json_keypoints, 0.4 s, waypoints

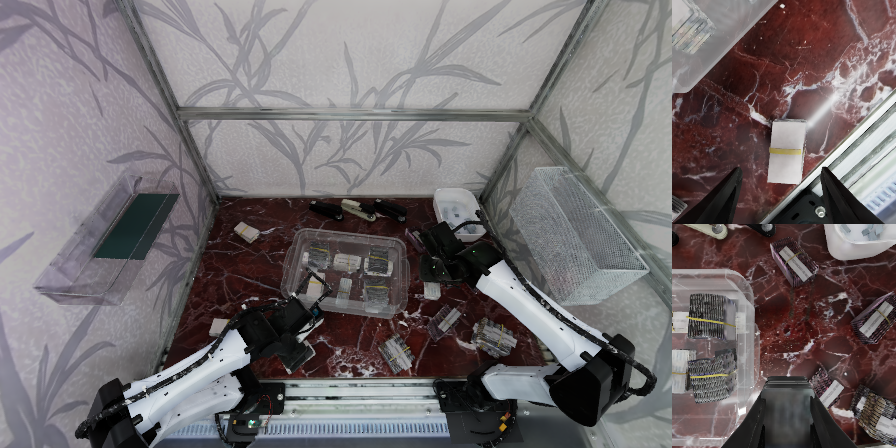R 278 -200 187, 46 -7 -88, -14 -99 0, 31. L 111 176 76, 18 -19 -96, -75 -66 -1, 71. Camera -120 76 883, 63 -1 -77, -1 -100 1
{"right": {"points": [222.3, -192.2, 293.3, 281.5, -174.6, 187.3, 274.5, -225.5, 187.4]}, "left": {"points": [88.7, 199.1, 191.6, 76.4, 145.8, 75.4, 145.4, 205.7, 76.5]}}

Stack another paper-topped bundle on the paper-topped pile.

{"right": {"points": [222.2, -192.2, 293.4, 281.1, -179.1, 187.6, 275.3, -220.8, 187.5]}, "left": {"points": [78.2, 201.5, 167.7, 61.9, 146.0, 52.8, 135.7, 201.7, 52.6]}}
